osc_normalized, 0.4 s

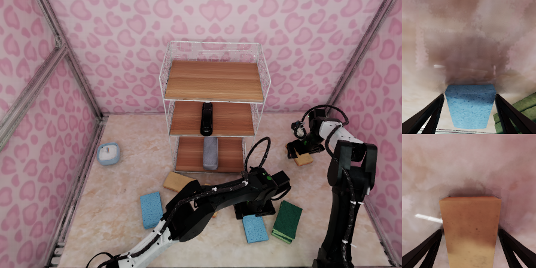R 491 -377 14, 19 5 -98, 27 -96 0, 93. L 218 -125 18, 0 -1 -100, 15 -99 1, 88. Camera -111 55 885, 64 0 -77, 0 -100 -1

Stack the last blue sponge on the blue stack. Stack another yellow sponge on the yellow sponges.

[0.003, -0.001, 0.001, 0.000, 0.000, 0.000, -1.00, 0.001, -0.002, 0.002, 0.000, 0.000, 0.000, -0.86]
